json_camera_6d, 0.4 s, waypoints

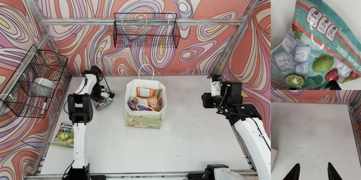R 358 35 758, 0 -17 99, 100 -1 0, 39. L -247 61 1048, -1 60 80, -23 77 -59, 39. Camera 880, 0 -64 -77
{"right": {"position": [0.358, 0.035, 0.758], "rotation": [-0.011, -0.986, -0.166, 1.000, -0.011, -0.001], "gripper": 0.039}, "left": {"position": [-0.247, 0.061, 1.048], "rotation": [0.972, 0.194, -0.130, -0.233, 0.773, -0.590], "gripper": 0.039}}

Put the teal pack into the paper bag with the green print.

{"right": {"position": [0.358, 0.035, 0.758], "rotation": [-0.012, -0.986, -0.166, 1.000, -0.014, 0.008], "gripper": 0.040}, "left": {"position": [-0.244, 0.040, 0.997], "rotation": [0.941, 0.277, -0.195, -0.338, 0.765, -0.548], "gripper": 0.040}}
